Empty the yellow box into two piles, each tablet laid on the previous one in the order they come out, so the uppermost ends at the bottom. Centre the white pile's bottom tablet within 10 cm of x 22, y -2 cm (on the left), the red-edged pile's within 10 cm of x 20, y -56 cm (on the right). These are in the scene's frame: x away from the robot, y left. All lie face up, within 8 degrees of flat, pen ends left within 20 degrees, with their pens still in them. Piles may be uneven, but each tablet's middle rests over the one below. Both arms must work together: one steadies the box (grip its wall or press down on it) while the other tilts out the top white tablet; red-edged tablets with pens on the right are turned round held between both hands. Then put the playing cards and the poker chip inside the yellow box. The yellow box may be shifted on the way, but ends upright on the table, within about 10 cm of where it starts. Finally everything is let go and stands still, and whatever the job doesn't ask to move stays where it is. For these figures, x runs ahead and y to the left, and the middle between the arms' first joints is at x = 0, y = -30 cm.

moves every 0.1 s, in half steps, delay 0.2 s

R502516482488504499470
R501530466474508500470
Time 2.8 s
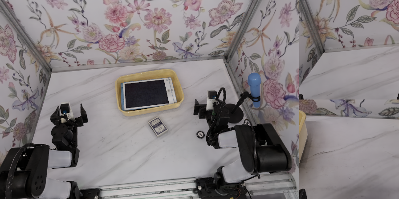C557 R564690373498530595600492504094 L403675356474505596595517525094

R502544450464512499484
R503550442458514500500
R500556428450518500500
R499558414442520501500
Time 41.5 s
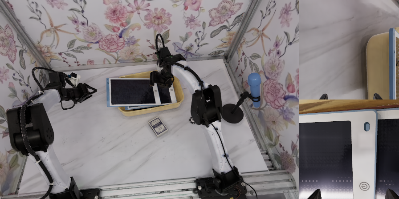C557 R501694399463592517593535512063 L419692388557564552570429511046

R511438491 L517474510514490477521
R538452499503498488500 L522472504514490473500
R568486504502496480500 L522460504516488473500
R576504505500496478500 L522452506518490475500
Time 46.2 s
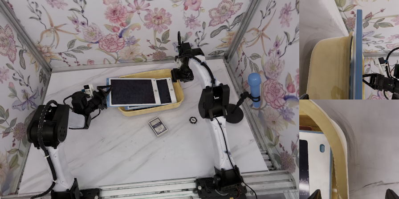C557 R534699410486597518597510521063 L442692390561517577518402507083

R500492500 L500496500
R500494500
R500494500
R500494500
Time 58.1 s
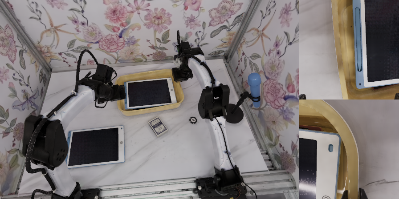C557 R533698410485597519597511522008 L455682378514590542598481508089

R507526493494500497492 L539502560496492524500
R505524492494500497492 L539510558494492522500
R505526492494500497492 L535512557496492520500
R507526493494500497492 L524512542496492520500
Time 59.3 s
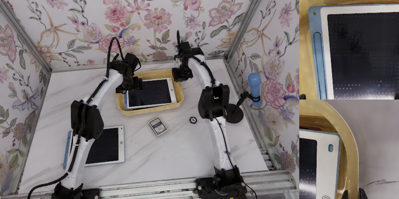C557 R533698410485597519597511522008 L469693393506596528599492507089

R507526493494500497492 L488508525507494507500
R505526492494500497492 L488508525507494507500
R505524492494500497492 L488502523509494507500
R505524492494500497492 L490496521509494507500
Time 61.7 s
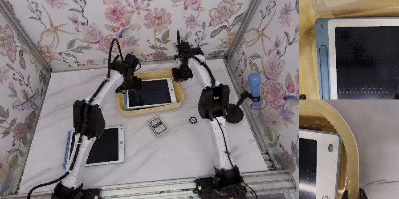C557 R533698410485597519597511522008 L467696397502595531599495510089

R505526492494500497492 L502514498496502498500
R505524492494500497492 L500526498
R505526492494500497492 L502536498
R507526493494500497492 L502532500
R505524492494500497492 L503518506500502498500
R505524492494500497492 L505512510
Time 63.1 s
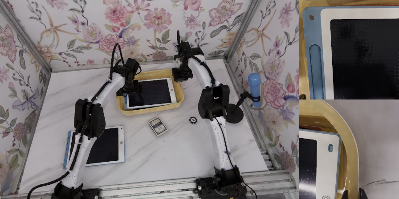C557 R533698410485597519597511522008 L468703396502596528599495510089

R505524492494500497492 L500516502
R507526493494500497492 L500516502
R505524492494500497492 L500514502
R505526492494500497492 L498514500
R505526492494500497492 L496514500
R507526493494500497492 L496512498
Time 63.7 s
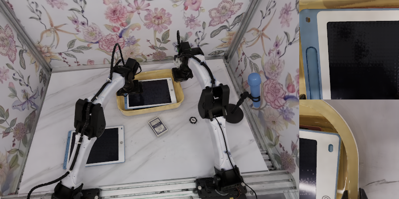C557 R533698410485597519597511522008 L468703397504596528599493510089

R505526492494500497492 L496512498
R505524492494500497492 L506510497495502494500
R505524492494500497492 L520508498491502483500
R505526492494500497492 L531504495488502475500
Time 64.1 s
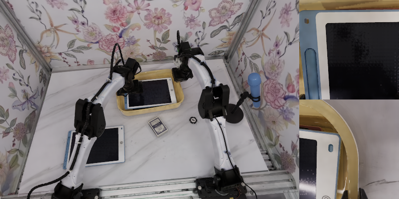C557 R533698410485597519597511522008 L469704397505596528599492510089

R505524492494500497492 L539500491486504471500
R505526492494500497492 L551494490489504463500
R505526492494500497492 L565486494492506457500
R507524493494500497492 L560472499498504454500
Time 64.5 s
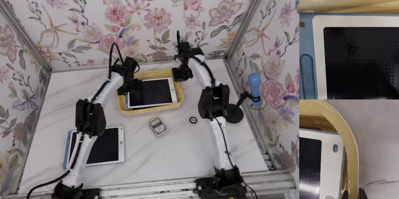C557 R533698410485597519597511522008 L471705399515596525598482511089

R505524492494500497492 L557458511504504452500
R505526492494500497492 L551438512516502457500
R505526492494500497492 L549420512525500464500
R505526492494500497492 L549408514533500465500
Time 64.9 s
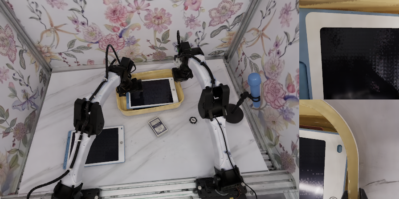C557 R533698410485597519597511522008 L472706399529593522594468514089

R505524492494500497492 L551394516535498465500
R505524492494500497492 L549376514538496455500
R505524492494500497492 L547360514541492445500
R505524492494500497492 L545344516546490436500
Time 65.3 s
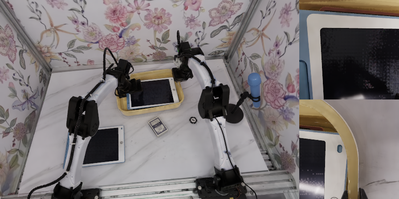C557 R533698410485597519597511522008 L473704398534589529591461514089

R505524492494500497492 L546354520541494443500
R505524492494500497492 L544364530536498455500
R505526492494500497492 L542362526538498455500
R505524492494498497492 L536364519542494451500
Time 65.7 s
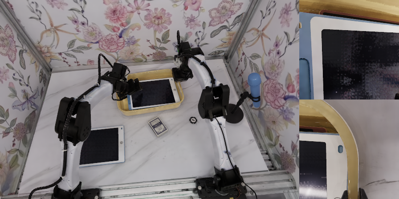C557 R533698410485597519597511522008 L473699396544581539583447516089

R505524492494498497492 L533362515545492444500
R505524492494498497492 L531362513545490442500
R505524492494498497492 L531368511543490441500
R505524492494498497492 L527372508541488441500
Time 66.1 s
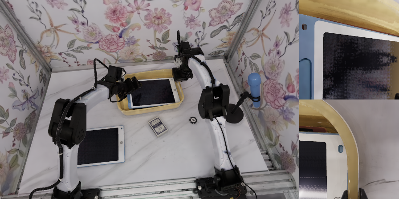C557 R533698410485597519597511521008 L473695397553567551571432516089

R505524492494498497492 L524378506539486443500
R505524492494498497492 L520380504537486443500
R505524492494498497492 L516384501535484445500
R505524492494498497492 L512398497528486452500
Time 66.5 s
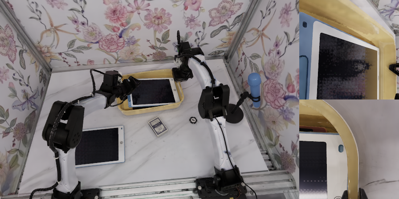C557 R533698410485597519597511521008 L474690397560549563554417513089

R505524492494498497492 L511414493523490462500
R505524492494498497492 L509422493521490470500
R505524492494498497492 L508422495520492476500
R505524492494498497492 L508422499520494482500
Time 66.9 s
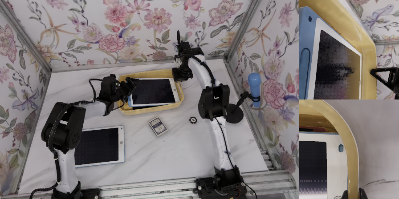C557 R533698410485597519597511521008 L474689396562537569540409513089

R505526492494498497492 L510422501519498486500
R505524492494498497492 L510422501521500490500
R505524492494498497492 L510422499521500492500
R505524492494498497492 L510424499521500492500
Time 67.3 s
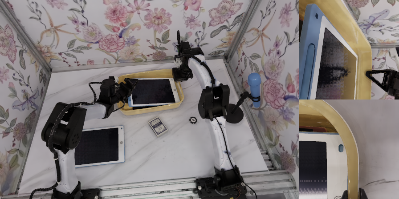C557 R533698410485597519597511521008 L474689396562534571534407514089

R505524492494498497492 L510424501521500492500
R505524492494498497492 L512426499521502494500
R505524492494498497492 L510430501519502494500
R505526492494498497492 L508446501514502495500
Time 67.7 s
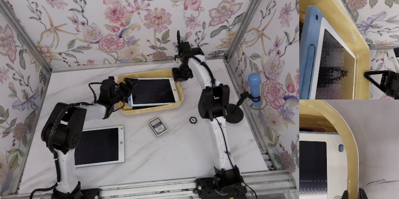C557 R533698410485597519597511521008 L474686396561531573533406512089

R505526492494498497492 L506472501508502497500
R505526492494498497492
R505526492494498497492 L500510500
R505524492494498497492 L500510500
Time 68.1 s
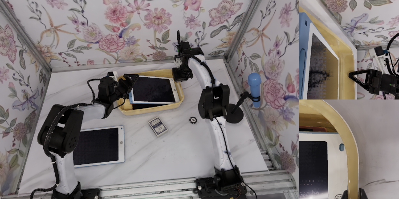C557 R533698410485597519597511521008 L475678396562524574530405505089

R505524492494498497492 L500510500
R505524492494498497492 L500510500
R505524492494498497492 L500508500
R505526492494498497492 L500510500
R505524492494498497492 L500510500
R505526492494498497492 L500508500
R505524492494498497492 L500508500
R505524492494498497492 L500508500
R505524492494498497492 L500508500
R505524492494498497492 L500508500
R505526492494498497492 L500508500
R505524492494498497492 L500506500
R505524492494498497492 L500506500
R505524492494498497492
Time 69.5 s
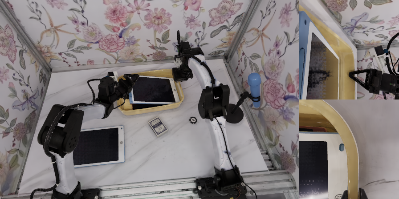C557 R533698410485597519597511521008 L475679396563524574530405505089

R505524492494498497492
R505526492494498497492
R505526492494498497492
R505524492494498497492 L500506500500498502460
R505524492494498497492 L498510500500498502460
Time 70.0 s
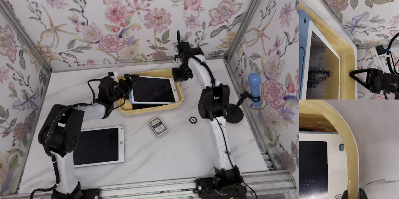C557 R533698410485597519597511521008 L475679396563524574530405505089

R505526492494498497492 L498514502500498504460
R505526492494498497492 L496514502500498504460
R505524492494498497492 L498514500502498504460
R503524492494498497492 L498514500502498504477
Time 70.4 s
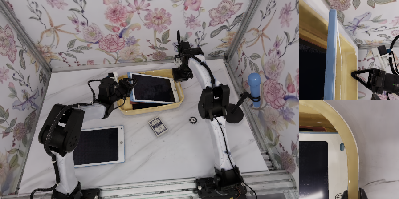C557 R533698410485597519597510521008 L475681396563526574531405506023

R499524490494496499492 L502510500504500502493
R497524490494496499492 L508500499504500498495
R497526490492496499492 L508500499504500496495
R497524490494496499492 L508504499502500498495
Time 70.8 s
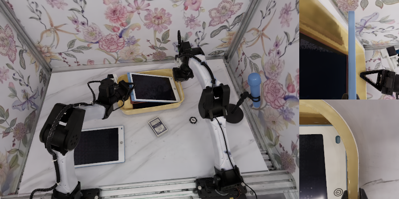C557 R534698410486597519597510520008 L473685396561528574535406507005

R497524490494496499492 L508506499
R497526490492496499492 L508510499
R497524490492496499492 L484490495502500500495
R497524490494496499492 L461470491502500502495
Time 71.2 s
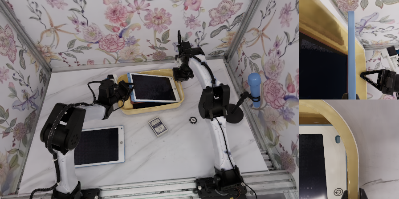C557 R534698410486597519597510520008 L473685396561528574534406507005

R495524490494494499492 L441452487501500506495
R495526490494496499492 L447452487
R495524490494496499492 L453430484500498500495
R495526490494496499492 L466412477503498494495
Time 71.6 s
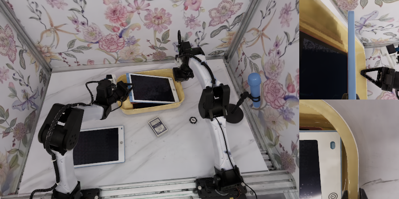C557 R534698410486597519597510520008 L469683395562529573535407506005

R495526490494496499492 L475394468503500490495
R495524490494496499492 L482402476505500490495
R495524490492496499492 L469404467507500491495
R495526490492494499492 L456416452507500491495
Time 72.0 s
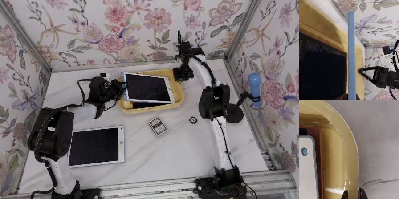C557 R534698410486597519597510520008 L465678392562530572536407509005

R495524490494494499492 L443422437505500490495
R495524490494494499492 L438424432507500491495
R495526490494494499492 L442428429507502493495
R495526490494496499492 L446436425507506493495
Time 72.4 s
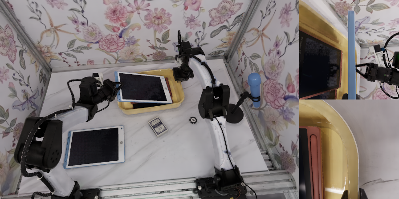C557 R534698410486597519598510520008 L456670385561529574533406509005

R495524490494494499492 L464448447506506495495
R495524490494494499492 L460454446508506497495
R495524490494496499492 L457460442506506499495
R495524490494494499492 L444462427506504501495
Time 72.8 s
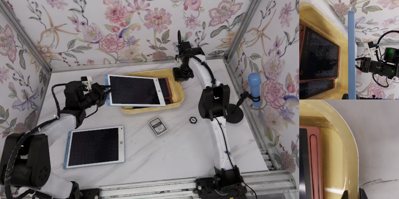C557 R534698410486597519598510520008 L449666377562528573532406509005

R495524490494494499492 L459458444508504499495
R495524490494494499492 L463460445508506499495
R495526490494494499492 L461466438506508501495
R495524490494494499492 L448474425504508500495
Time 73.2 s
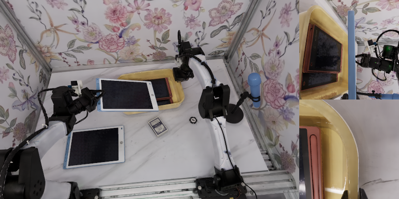C557 R534698410486597519598510520008 L440663369562527573532406508005

R495524490494496499492 L461472440504506500495
R495524490494496499492 L467472439504508500495
R495524490494494499492 L465478435502510500495
R495524490494494499492 L455482420502510500495
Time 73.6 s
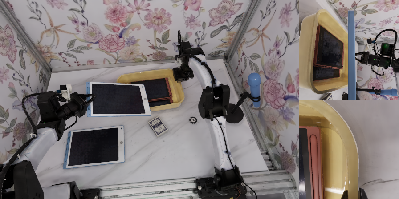C557 R534698410486597519598510520008 L432662362561528574533406508005

R495524490494494499492 L467482437502508498495
R495524490494494499492 L474486433500510498495
R495526490494494499492 L474490430500512498495
R495524490494494499492 L461488416498512498495
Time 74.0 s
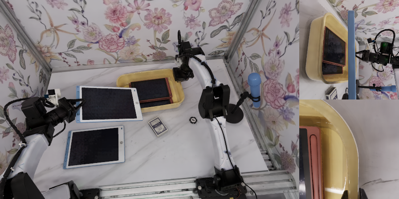C557 R534698410486597519598510520008 L423660354560528575534406507005

R495524490494496499492 L474484433500510498495
R495524490494494499492 L482484432502514498495
R495526490494494499492 L480480430504516496495
R495524490494494499492 L467478419504516496495
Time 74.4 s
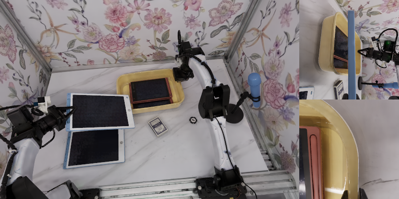C557 R534698410486597519598510520008 L414662345560531574536407510005

R495524490494494499492 L479480438504514494495
R495526490494494499492 L492498435503516490495
R495526490494494499492 L498512430501516488495
R495526490494494499492 L486514425501514484495
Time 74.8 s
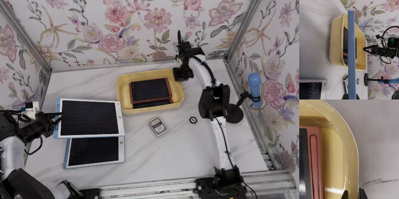C557 R534698410486597519598510520008 L405663338560534573541409508005

R495524490494496499492 L490526435505510486495
R495524490494494499492 L505534446507510487495
R495524490494494499492 L514536457507508487495
R495524490494494499492 L517524465503504484495
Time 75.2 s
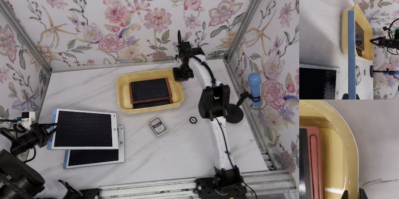C557 R534698410486597519598510520008 L398672330562535570543410507005

R495526490494496499492 L516522473500502482495
R495524490494494499492 L520518478498500482495
R495524490494494499492 L520520480496498480495
R495524490494496499492 L518516481494498479495
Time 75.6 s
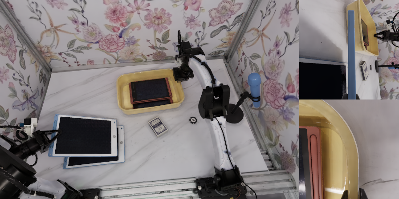C557 R534698410486597519598510520008 L397680327564533569544410502005

R495524490494494499492 L515510485496498482495
R495524490494494499492 L513506487497498486495
R495524490494494499492 L513506487499498488495
R495524490494496499492 L511506489499498490495
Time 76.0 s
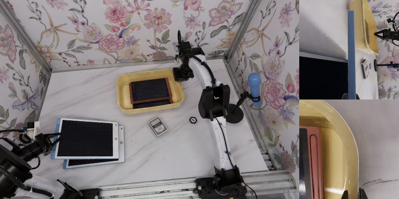C557 R534698410486597519598510520008 L398684326565531569540409504005

R495524490494494499492 L511508491501500492495
R495526490494494499492 L509508491
R495524490494494499492 L509504491
R495524490494496499492 L509500491
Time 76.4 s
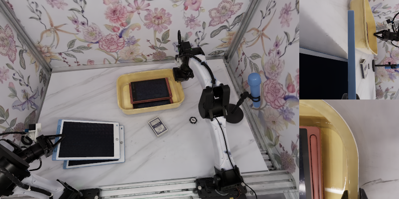C557 R534698410486597519598510520008 L398686325566530569537407505005

R495524490494496499492 L509496491
R495524490494494499492 L509496491
R495526490494494499492 L509496491
R495524490494494499492 L509496491
R495524490494494499492 L509496493
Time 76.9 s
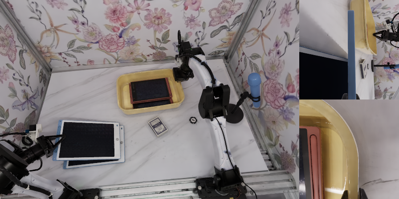C557 R534698410486597519598510520008 L398687325566529569536407505005

R495524490494496499492 L508496495
R495526490494496499492 L506498497
R495524490494494499492 L504498496
R495524490494494499492 L502498496
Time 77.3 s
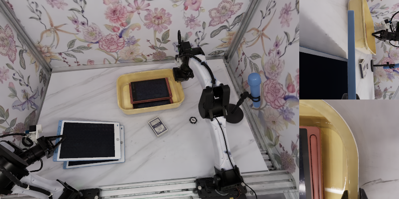C557 R534698410486597519598510520008 L399686324566528570536407503005

R495524490494494499492 L502500498
R495526490494494499492
R495524490494494499492
R495524490494494499540 L500504500496500502540
